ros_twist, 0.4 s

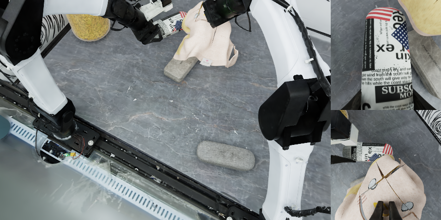R 433 65 203, 30 50 -82, 86 -50 1, 9. L 399 223 91, 51 -32 -80, -56 -83 -2, 60. Camera -91 -71 713, 38 19 -91, 47 -88 1

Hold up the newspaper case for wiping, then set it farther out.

right_twist: {linear: {x: 0.000, y: 0.003, z: 0.002}, angular: {x: -0.02, y: 0.01, z: 0.00}}
right_gripper: {position: 0.000}
left_twist: {linear: {x: 0.036, y: 0.053, z: -0.050}, angular: {x: 0.00, y: 0.00, z: 0.15}}
left_gripper: {position: 0.019}
